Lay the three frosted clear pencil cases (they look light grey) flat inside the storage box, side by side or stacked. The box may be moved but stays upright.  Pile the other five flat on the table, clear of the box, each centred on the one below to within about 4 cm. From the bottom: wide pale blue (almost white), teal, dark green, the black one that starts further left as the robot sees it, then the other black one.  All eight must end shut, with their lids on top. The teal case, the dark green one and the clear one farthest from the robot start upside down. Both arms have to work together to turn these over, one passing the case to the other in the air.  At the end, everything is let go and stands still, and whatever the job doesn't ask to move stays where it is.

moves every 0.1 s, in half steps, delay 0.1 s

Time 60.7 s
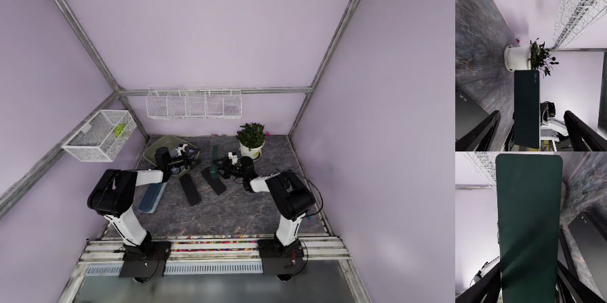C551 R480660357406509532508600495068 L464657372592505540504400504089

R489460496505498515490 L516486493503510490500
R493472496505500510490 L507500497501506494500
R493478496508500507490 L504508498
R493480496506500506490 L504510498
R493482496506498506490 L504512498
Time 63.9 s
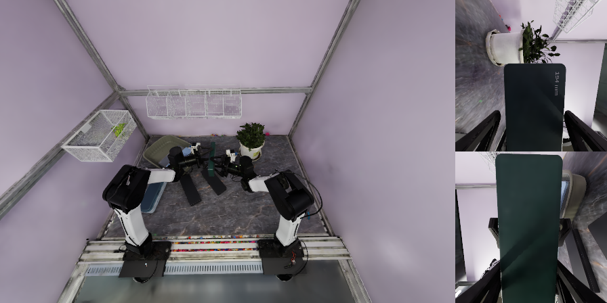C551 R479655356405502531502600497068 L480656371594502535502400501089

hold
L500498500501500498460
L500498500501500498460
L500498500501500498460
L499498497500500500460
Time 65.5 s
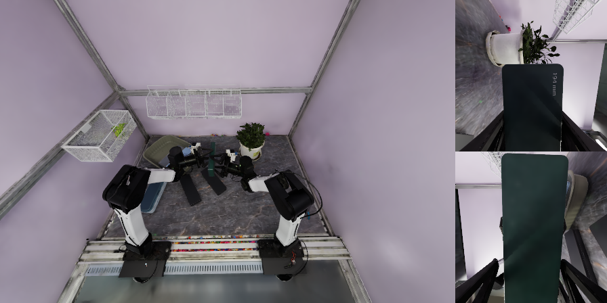C551 R479655356405502531501600498089 L480656371594502535502400501068

R526506499 L426506476501492517490
R540506496 L408514454502484536490
R552508494499500497500 L410510436505482550490
R567506489504504493500 L413516424504482563490
R577502485510508487500 L408540424500480574490
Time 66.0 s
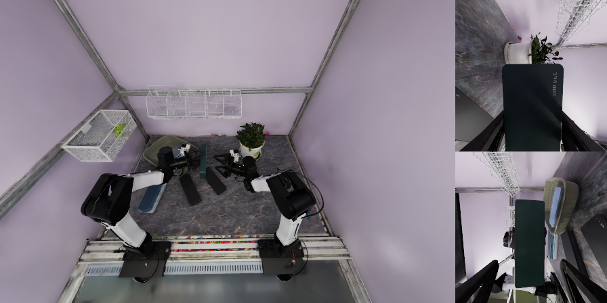C551 R486657358406503535502600497089 L465655365588518545521402499068

R582502484516516481500 L396568421491480585490
R585510486517520475500 L386588415482480592490
R584520488519524469500 L373594409481484598490
R587526494516528465500 L364588409480490603490
R587528499515532463500 L354576412485498606490
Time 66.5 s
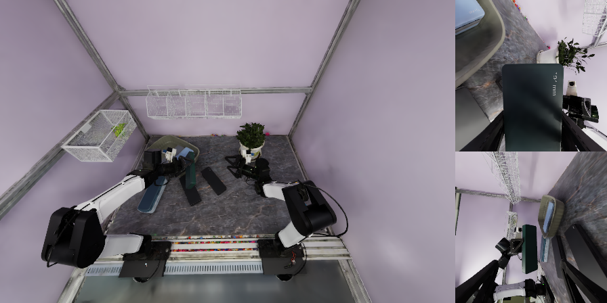C551 R502655356413508548515598509089 L445663353561559553566425507068

R589530500515532460500 L350562416488506605490
R590530503513534459500 L341554423494514604490
R591530504511534458500 L338548428495520602490
R591528504510532457500 L333546439494528595490
R594526503508530456500 L335552445490534587490
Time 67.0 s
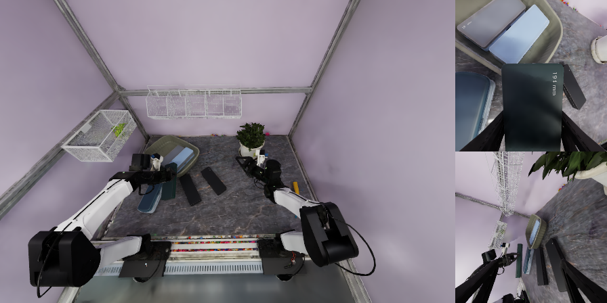C551 R518654358428517567538591518089 L416671343519584551597475504068

R588526501505526461500 L350566454480532565490
R579526501502520466500 L372572465473530542490
R562528498498514473500 L425580473469526521490
R550524495495508481500 L467576480470520508490
R534516495496504488500 L496546488480516502490
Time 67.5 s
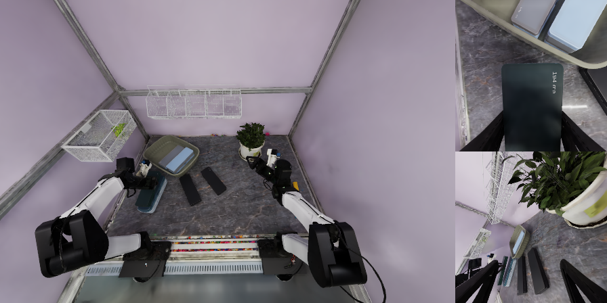C551 R533655359442525578556581516089 L393685338503593536600500493068

R523510493497500493500 L501526494488510500490
R511506493 L500508496495504501490
R504502493
R498500492 L500500496
R498500492 L500500496
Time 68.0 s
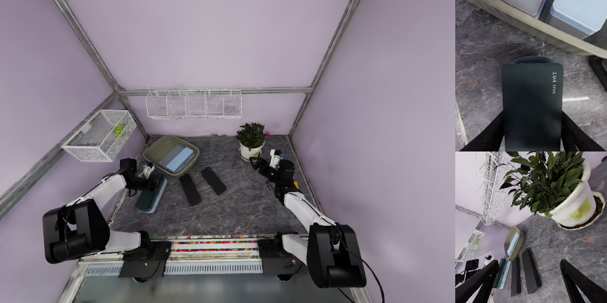C551 R536656360445527579559579514089 L393688338504595532600499490068

R498500492 L500500496
R498500492 L501502494
R500498493 L502502492
R500498496 L501502494
L503502495
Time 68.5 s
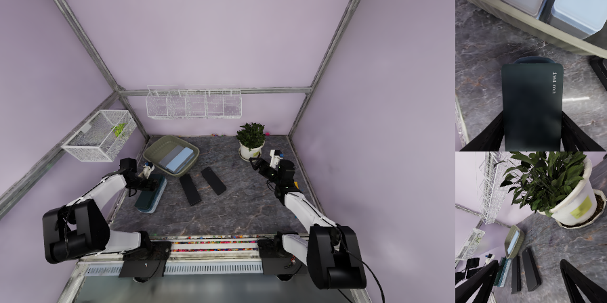C551 R536656359444528578559579514089 L393688338503595532599500490068

L502502497
hold
hold
hold
L501500498498500499522
L501500498498500499522
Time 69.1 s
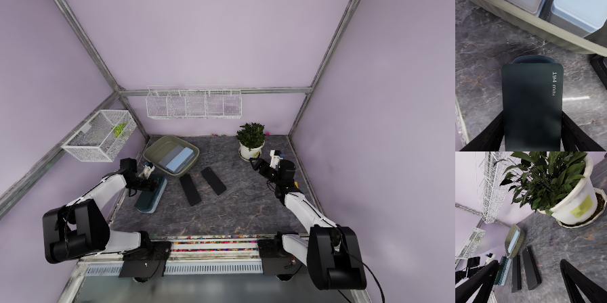C551 R536656358443528577559580514089 L393688338503595531599500490069

L501500498498500499520
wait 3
L501492503504500500500
L499482502509500501500
L501454503519500504500
L501428503528500508500
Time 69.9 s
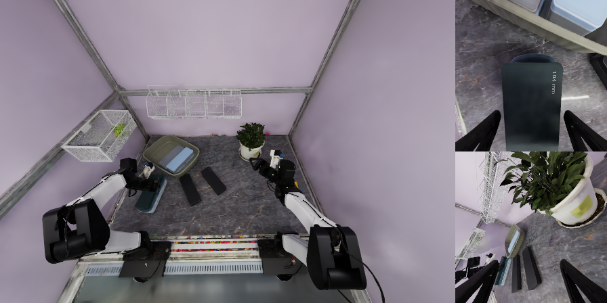C551 R536656358443528577559580514089 L393687337503595532599500490089

L522410502531494507500
L546410497527488505500
L585438491517474499500
L603460487510460492500
L610482484504446486500
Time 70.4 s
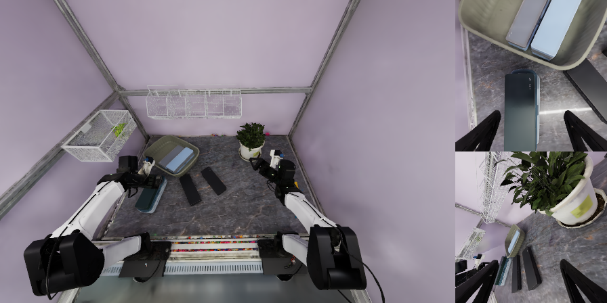C551 R536656358443528577559580514089 L407671339500588548599505491089

L604496483501436482500
L596506483500428481500
L596512488501424479500
L595526489500422477500
L595534489499422474500
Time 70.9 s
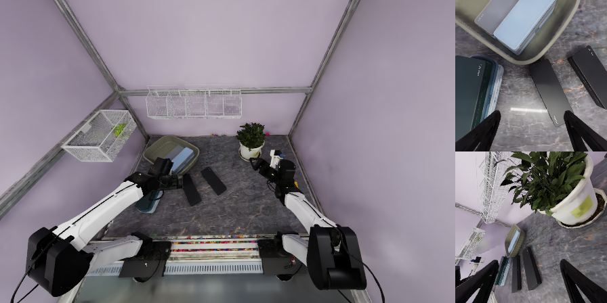C551 R536656358443528577559580514089 L434674334498590543598494517089

L580542492501426475500
L569546495503432476500
L538538502508446484500
L518528509509460489500
L499514513510472495500
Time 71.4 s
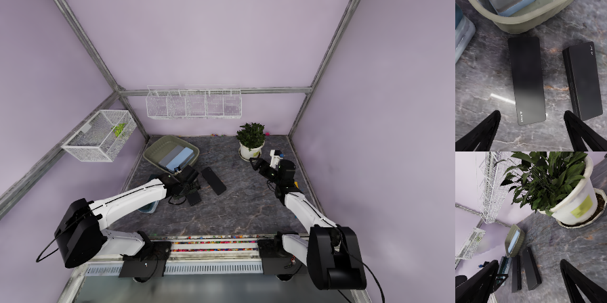C551 R536656358443528577559580514089 L449683331496592538588485545089

L491508511508482498500
L487508506506488501500
L486508503505490503500
L485508502504492505500
L484510500502494504500
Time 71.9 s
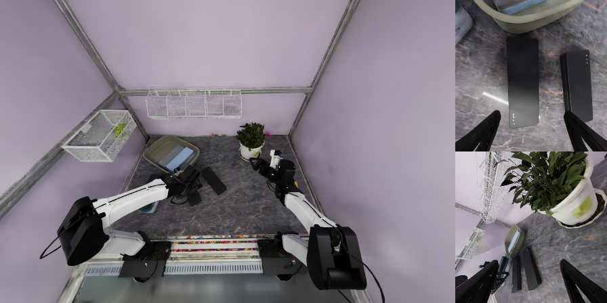C551 R536656358443528577559579515089 L450683333496591541584481550089

L485508498502494504500
L489506498
L495500501
hold
hold
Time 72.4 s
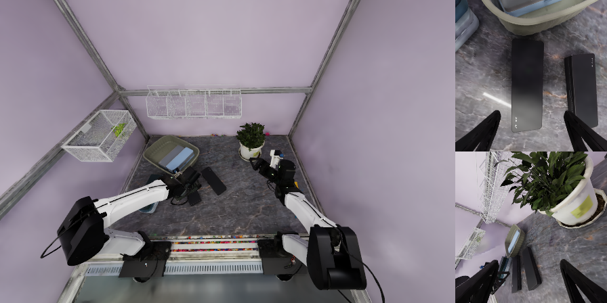C551 R536656358443528577559579515089 L448684332493591542584482552089

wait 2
L500514500495502504500
L497530501490504508500
L497554501483504513500
L497570501478504517500
L499566502479504515500
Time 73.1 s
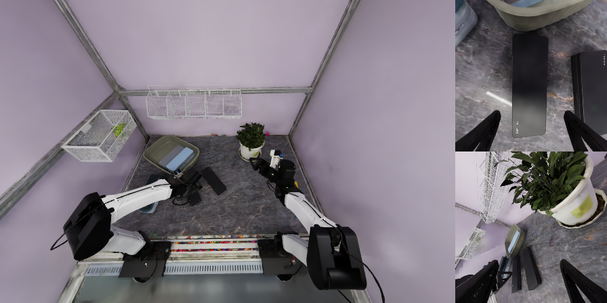C551 R536656358443528577559579515089 L448691332488593535585491553089

L501554505483504513500
L504530512491504507500
L508514514495502504500
L508502514
L506498513
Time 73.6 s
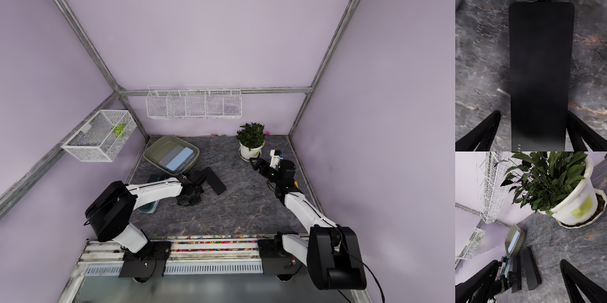C551 R536656358443528577559579515089 L447699331482594528585501552089

L504498509
L503498507
L503498507
L503498507
L501498505
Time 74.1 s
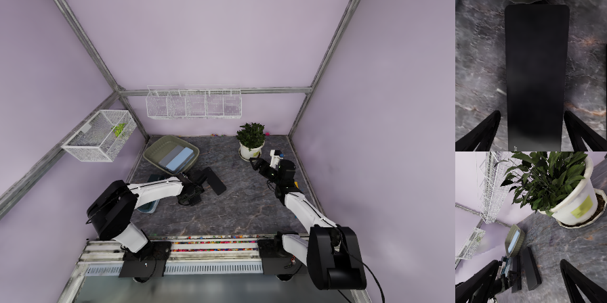C551 R536656358443528577559579515089 L448699332483594528585500552089

hold
hold
L497502498
hold
hold
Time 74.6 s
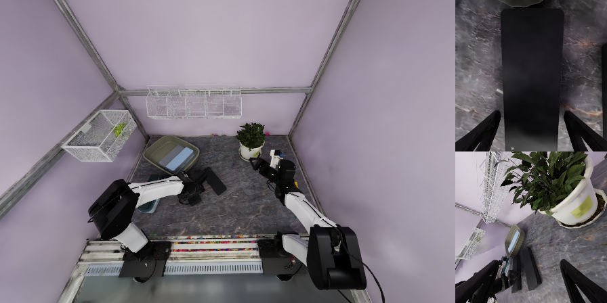C551 R536656358443528577559579515089 L448699333482594528585500552089

hold
L498500499498500499460
L500500500498500499460
L500500500498500499460
L503500499500502500460
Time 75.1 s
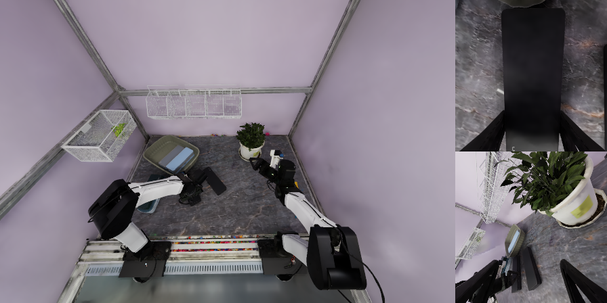C551 R536656359443528577559579515089 L448699333482594528585501552068

L503500499500502500460
L503500499501500498460
L507492492503500495490
L514486485507500492490
L524466468514500488490
L533446450520500482490
L512418433520508482490
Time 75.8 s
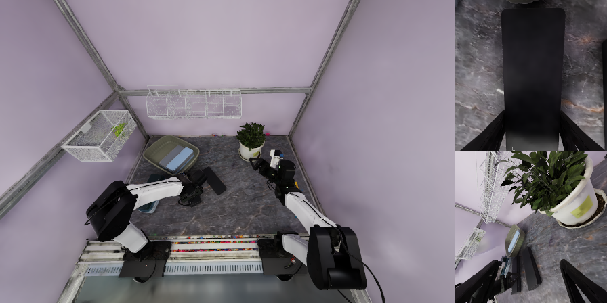C551 R536656359443528577559579515089 L450696329486594531587497550068

L483404427518512485490
L429404427509524496490
L393410429503534507490
L371430443499544518490
L363448452497552524490
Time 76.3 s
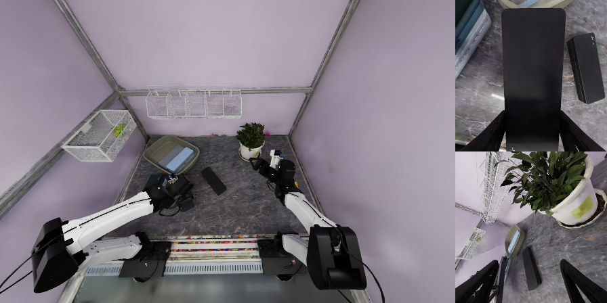C551 R536656359443528577559579515089 L439675318497590543592485537068

L371470467495556527490
L381482477498560527490
L396492494499562525490
L408496505503562523490
L414502523502564520490
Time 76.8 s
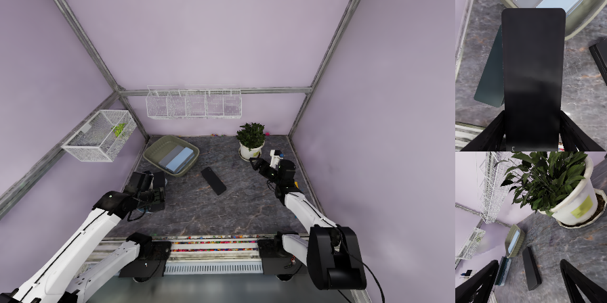C551 R536656359443528577559579515089 L410668315492590544598500519068

L414504539504564516490
L422520556500556507490
L430528570498550499490
L463528566501540494490
L487526557505530491490
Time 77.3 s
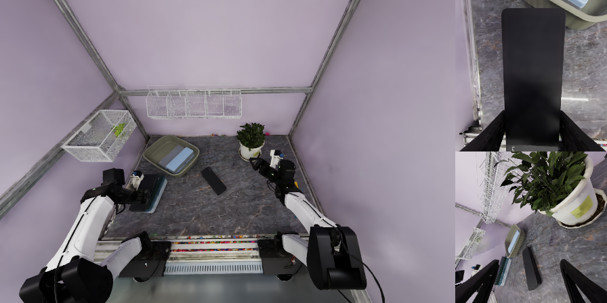C551 R536656359443528577559579515089 L391678318498596529600502498068

L506512541510522495490
L509506531509514493490
L508502521508508495490
L510500515506506494490
L510498511506504494490
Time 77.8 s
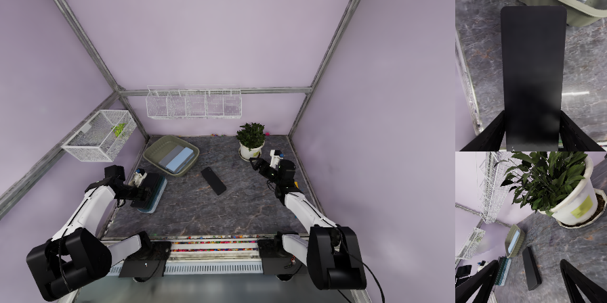C551 R536656359443528577559579515089 L390680322502595530600501491068

L510498511506504494490
L511498509505504496490
L511498509505504496490
L509498508505502496490
L508498507505502496490
L505498508
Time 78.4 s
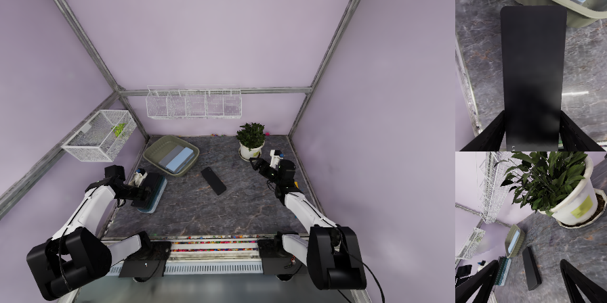C551 R536656359443528577559579515089 L391680323504595530599500490068

L503498507
L500498504
L498498503
hold
hold
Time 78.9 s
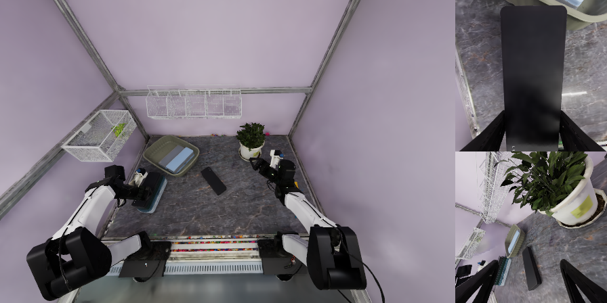C551 R536656359443528577559579515089 L392680323505595531599499489068

hold
hold
hold
hold
L499500497500500500522
L499500497500500500522
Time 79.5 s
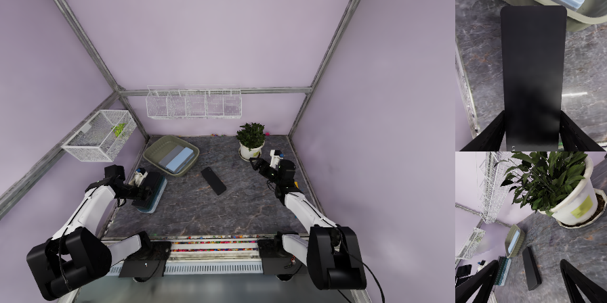C551 R536656359443528577559579515089 L392680324504595532599499489068

L501500498500500500520
hold
hold
hold
L501490498503500502500
L500480500509500505500
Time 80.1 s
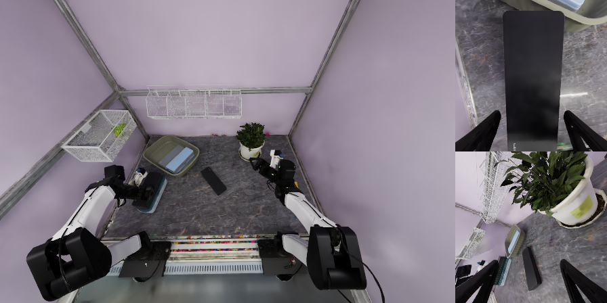C551 R536656359443528577559579515089 L392680324504595532599499489088

L500450500518500509500
L498428499526500511500
L531422511524496510500
L564424525522492506500
L600444539513484501500
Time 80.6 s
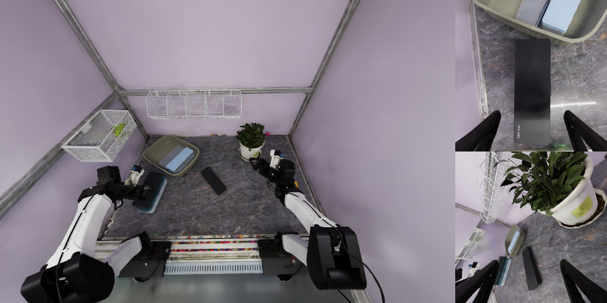C551 R536656359443528577559579515089 L397668325500588547599508486088

L609462544508470498500
L611482548501456494500
L608490553501446491500
L608496561501438491500
L613496564503434490500
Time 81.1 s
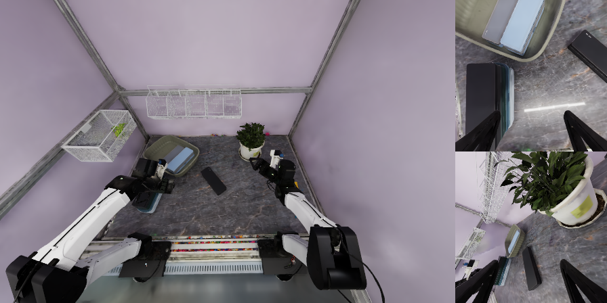C551 R536656359443528577559579515089 L427667332501590544600503491088

L620500565504430489500
L622506562504428486500
L623516555501428487500
L622524550500428488500
L622532545498426487500
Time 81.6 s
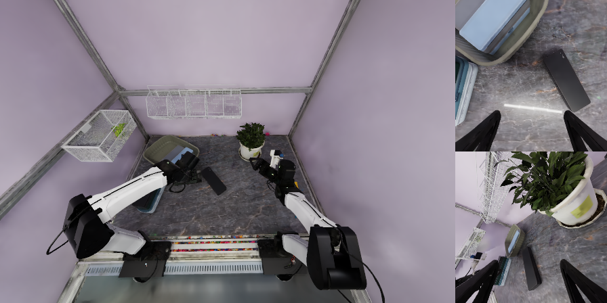C551 R536656359443528577559579515089 L458671342496592539597494522088

L621542540497426489500
L604548532496428491500
L589556523496434495500
L545550511497448501500
L513544506499462506500
